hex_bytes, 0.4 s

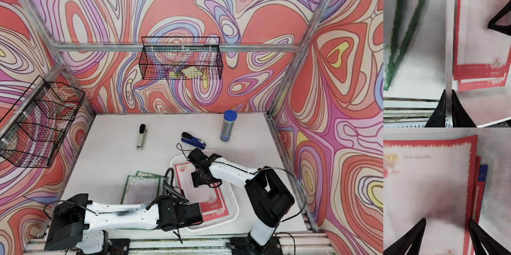R 67 852 371, -1 98 20, 97 -4 23, 77. L -40 815 203, 12 95 30, 94 -20 27, 9. Camera 883, 0 77 64, 100 0 0

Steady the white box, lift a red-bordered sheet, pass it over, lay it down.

8217D379C4A580776E456800800800800800800FFF
